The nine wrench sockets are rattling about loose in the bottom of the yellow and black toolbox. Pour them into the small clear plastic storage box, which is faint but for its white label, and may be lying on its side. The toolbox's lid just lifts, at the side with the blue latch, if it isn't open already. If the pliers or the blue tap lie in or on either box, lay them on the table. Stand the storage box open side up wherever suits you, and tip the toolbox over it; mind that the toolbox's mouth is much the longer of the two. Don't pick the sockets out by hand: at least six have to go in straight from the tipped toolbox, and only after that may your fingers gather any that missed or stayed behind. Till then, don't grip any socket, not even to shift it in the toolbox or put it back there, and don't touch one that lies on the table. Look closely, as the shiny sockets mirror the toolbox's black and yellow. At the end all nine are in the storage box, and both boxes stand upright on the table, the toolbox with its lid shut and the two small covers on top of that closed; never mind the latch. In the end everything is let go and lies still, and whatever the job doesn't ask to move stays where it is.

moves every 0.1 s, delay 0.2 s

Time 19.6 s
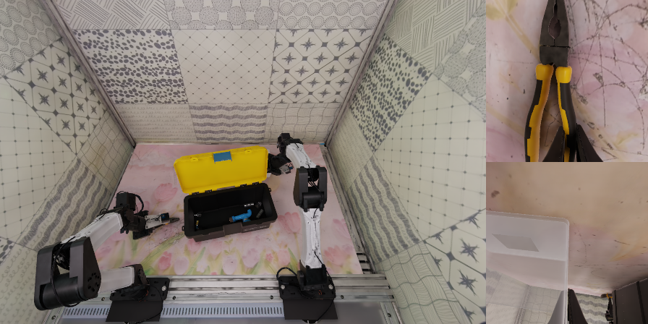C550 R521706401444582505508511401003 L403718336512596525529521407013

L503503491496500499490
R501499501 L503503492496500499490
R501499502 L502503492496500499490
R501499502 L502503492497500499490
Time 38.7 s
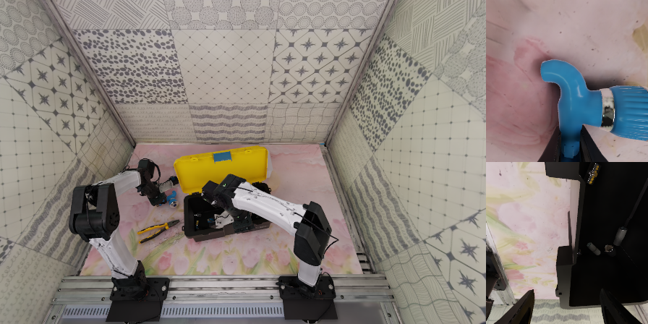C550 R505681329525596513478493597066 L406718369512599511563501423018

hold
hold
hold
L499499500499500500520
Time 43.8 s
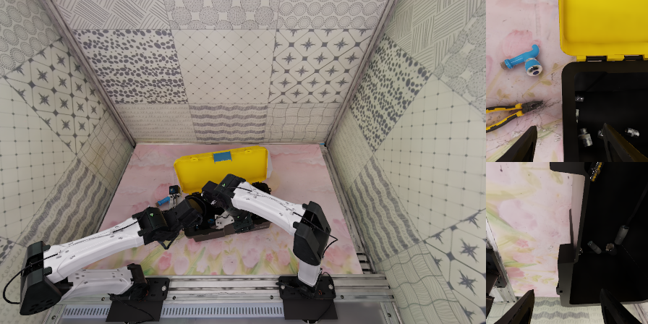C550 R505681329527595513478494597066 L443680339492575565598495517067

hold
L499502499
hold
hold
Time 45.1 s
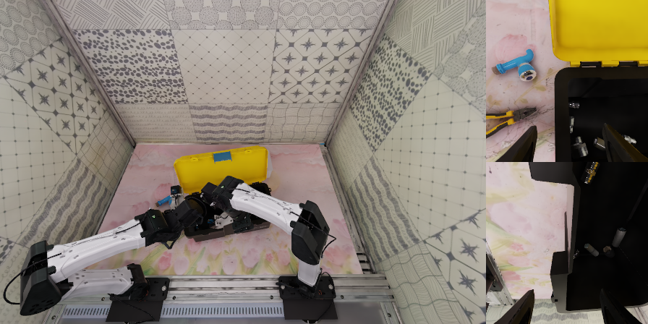C550 R505684331527595515478491597066 L444682341494573569598492516067

R503503499 L502502500
R503503499 L502501500
R502502499
hold
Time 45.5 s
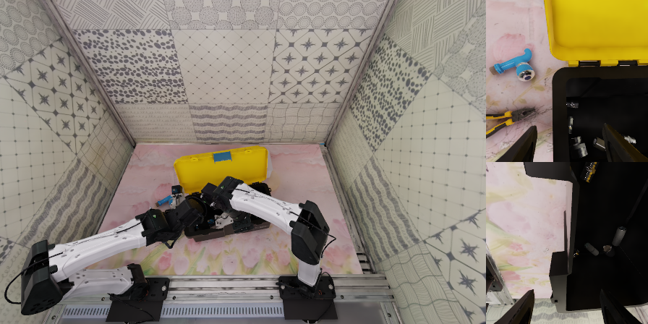C550 R505684331528595515478491597066 L445683342495573568598492516067

hold
hold
hold
hold
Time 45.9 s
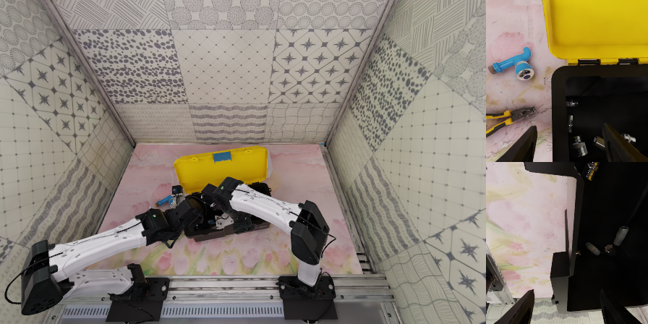C550 R506684330529594515478491597066 L445683342496574567599492515067

hold
R501503500499500501500 L499503502500499500500
R503507500 L497507504499498502500
R504511499498499503500 L496512506
R504511500498499504500 L495516505
R503508500499499506500 L496516504
R501504502499500507500 L496517502499500501500
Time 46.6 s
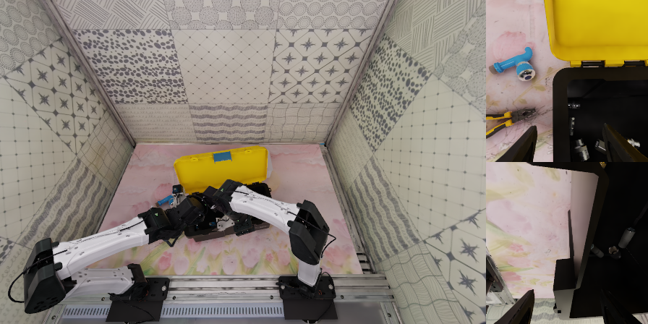C550 R506687330530594514478492597066 L444684343494574567598493517067

R501501502500500506500 L498512501
R502501502499500505500 L498512501
R503501502499500504500 L498512500
R503503502499500504500 L497514500
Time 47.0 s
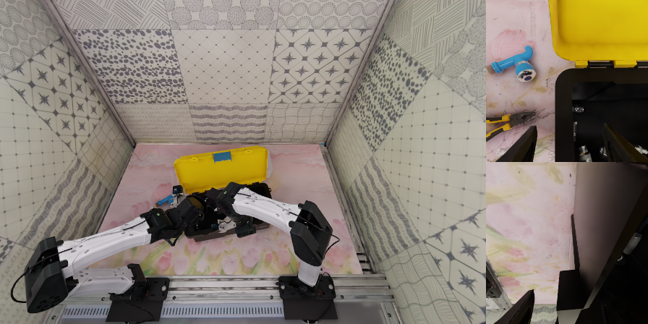C550 R507691329528595513478493597066 L443688345493574567598493518067

R504503502499500503500 L497515500
R504503502 L497512499
R504501502 L498509498
R505501502 L499506498
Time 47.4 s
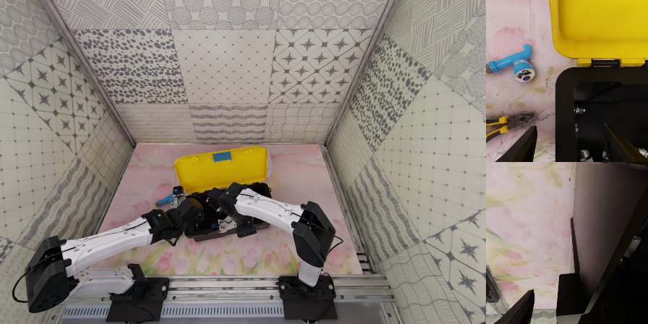C550 R507692329525596513478492597066 L443691345493574567598493518067

R505501501 L498506498
R505501501 L498506497
R505500501 L498506497
R505499501 L498505498
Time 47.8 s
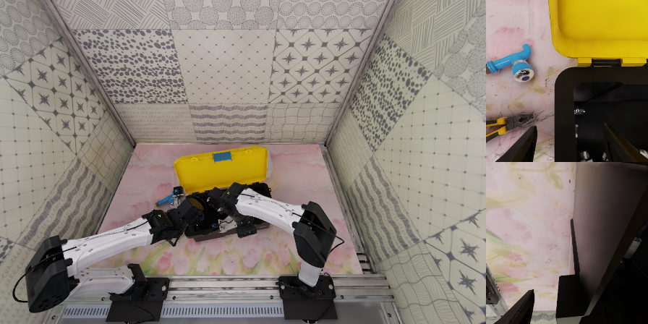C550 R507692329523596513478492597066 L443691345493574567598493518067

R505499501 L499503498
R504499501 L499502499
R504499500
R503499500
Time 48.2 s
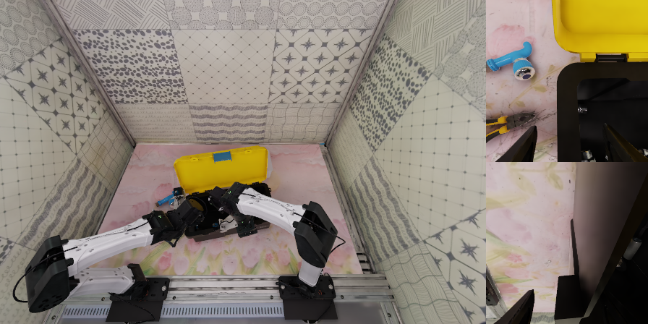C550 R507693330522597512478493597066 L443692345493575566598494518067

R503499500
R502499500
R502499500
R502499500
R502499500
R502499500
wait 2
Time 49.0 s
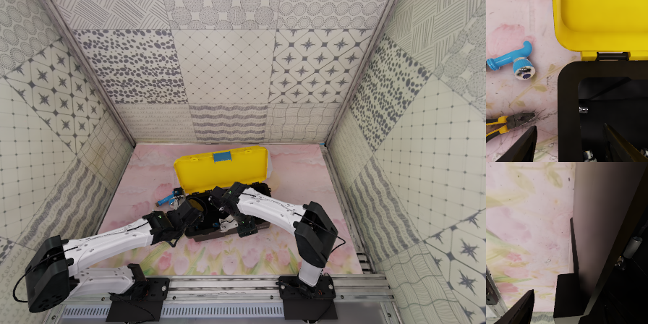C550 R508692330523597513478493597066 L442693345493575566598494518067

hold
hold
R500500499499500500460 L500499500500500500460
R500500499499500500460 L500499500500500500460
R500500499499500500460 L500499500500500500460
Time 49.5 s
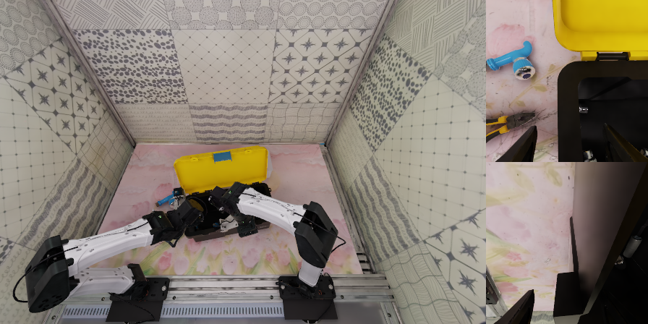C550 R508692330523596513478493597058 L442693345493575566598494518058

R500500500499500500472 L500499500500500500472
R499500500499500500482 L501499500500500500481
R499500499499499500484 L501499500500500500481
R499500499499499500485 L501499500500500500481
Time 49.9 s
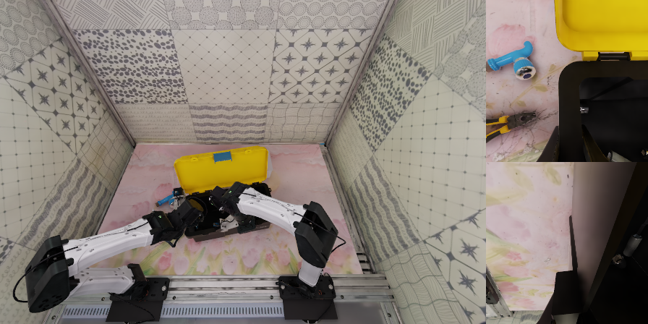C550 R508692330524596513479492597017 L442693345492575566598495518020

R499500499499499500484
R500498499 L499497499500500502490
R501495498 L497494498500500503490
R501491498 L495488498500500504490
R502486498500499501490 L494483498500499505490
R502482498 L493476498501499506490
R503478499502499502490 L493470500502500507490
R502474502504499503490 L493463502505500508490
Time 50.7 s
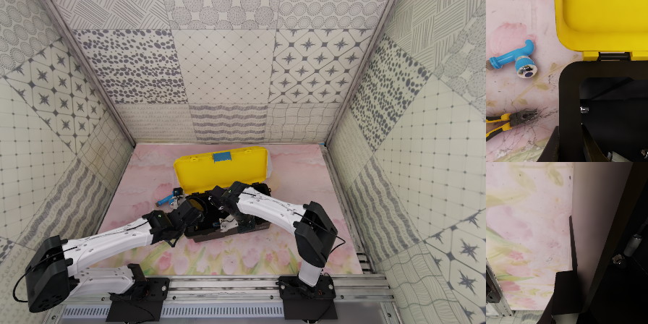C550 R508691329523597511479494598017 L442692344491576564598495518019

R501470505507499504490 L493457504507500508490
R504466509511500505490 L496446510512501509490
R507461514515500506490 L499437517517501510490
R508465516516500504490 L500443518518501509490
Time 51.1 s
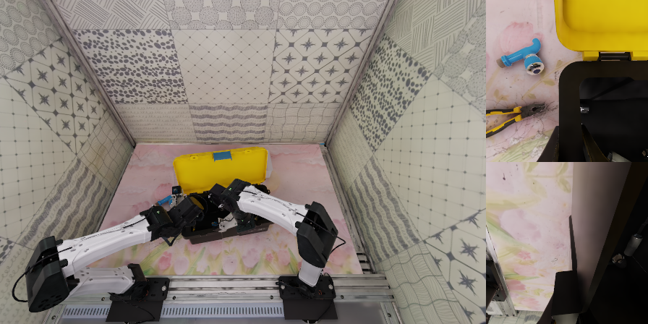C550 R507689327520598506479498598017 L441688342488579561598500519019

R508464522519501505490 L503439523520503509490
R507464526522502506490 L504436526522504510490
R506463529523502507490 L505432528524504511490
R506460532525502508490 L507427531525505512490
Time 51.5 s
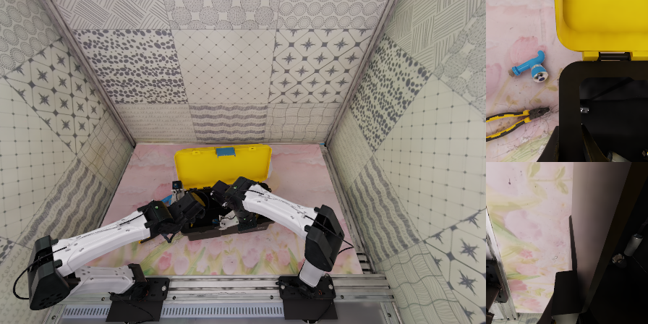C550 R507684327515598509481494598017 L442679343485576563598505517019

R505459535526502508490 L508424532526506512490
R504459536526503508490 L509423532526506512490
R502458539527503508490 L510422534526507511490
R501463535524501506490 L507433527523505509490
